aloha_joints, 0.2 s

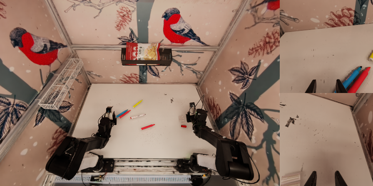R joints -7 74 22 21 3 -18, 349 -360 99, 83 -17 -53, -1 -95 30, 27. L joints -16 75 8 51 -16 1, 330 255 115, 96 1 -29, -2 -100 -9, 28. Camera -100 46 874, 64 0 -77, 0 -100 1
[-0.279, 1.317, 0.144, 0.885, -0.272, 0.016, 0.30, -0.129, 1.294, 0.385, 0.373, 0.059, -0.317, 0.30]

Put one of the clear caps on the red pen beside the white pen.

[-0.361, 1.243, 0.172, 0.718, -0.200, 0.067, 0.29, -0.136, 1.284, 0.512, 0.098, 0.002, -0.531, 0.29]
